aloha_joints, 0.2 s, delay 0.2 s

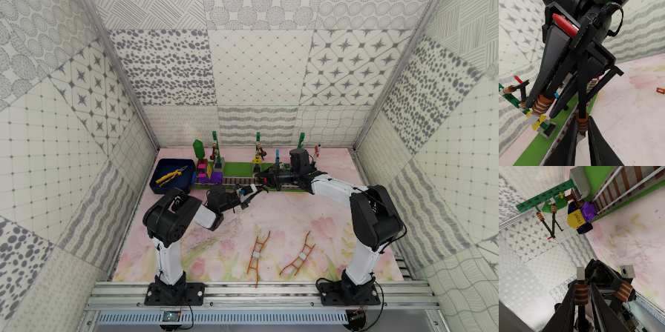R joints 24 105 69 4 -52 88, 379 7 192, 17 93 -32, -46 -21 -86, 21. L joints -29 110 37 68 34 27, 353 8 147, 47 -88 -5, -82 -41 -39, 15. Camera -135 44 878, 64 0 -76, 0 -100 0
[-0.501, 1.913, 0.649, 1.193, 0.592, 0.465, 0.17, 0.411, 1.827, 1.205, 0.064, -0.899, 1.529, 0.23]

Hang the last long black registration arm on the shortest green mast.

[-0.500, 1.912, 0.649, 1.193, 0.588, 0.463, 0.00, 0.402, 1.827, 1.202, 0.071, -0.907, 1.526, 0.00]
